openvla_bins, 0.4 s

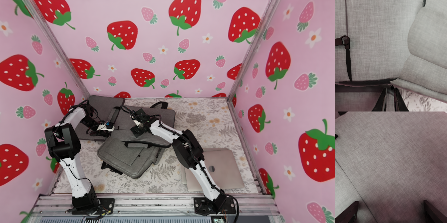R -184 106 950, -43 16 89, 70 -56 44, 89. L -396 154 938, 44 64 63, -11 73 -67, 12. Camera 879, -2 -63 -78

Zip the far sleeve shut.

128 128 128 128 127 127 249 129 120 135 129 128 129 22
